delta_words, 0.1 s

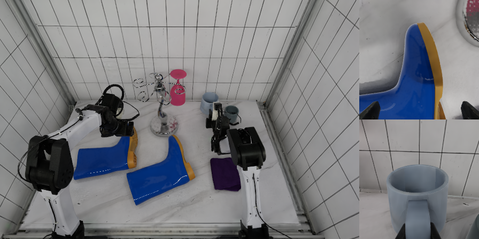R 175 798 742, -10 9 99, 99 -2 10, 20. L -262 768 575, 12 94 33, 99 -11 -5, 92. Camera 886, 0 76 65, 100 0 0

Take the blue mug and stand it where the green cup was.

R left 4 down 24 tipnear 2 ccw 1 tipleft 1 close 20 L right 3 down 2 away 6 tipaway 1 cw 1 tipright 1 open 1
